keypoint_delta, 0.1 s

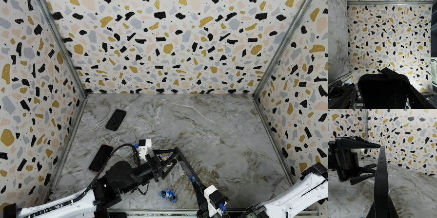R 115 602 197, -49 1 87, 87 -9 48, 10. L 41 589 284, 88 -5 47, -4 -100 -2, 72. Camera 889, 1 76 65, 100 -1 0

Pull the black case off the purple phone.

R500499500511497507493499497 L500499500500503500500494500
